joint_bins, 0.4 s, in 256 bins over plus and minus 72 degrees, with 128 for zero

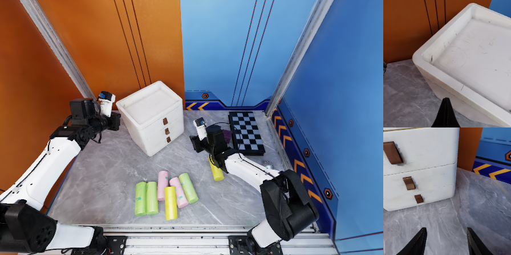R joints 27 93 56 12 -4 -1, 423 -82 167, 77 46 -45, 51 -86 -1, 52. L joints -2 85 79 -26 9 8, 447 262 282, 84 -19 -51, -23 -97 -2, 0. Camera -58 -63 795, 65 0 -76, 0 -100 -1

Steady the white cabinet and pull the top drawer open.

136 145 162 111 121 124 138 127 146 158 119 132 129 1
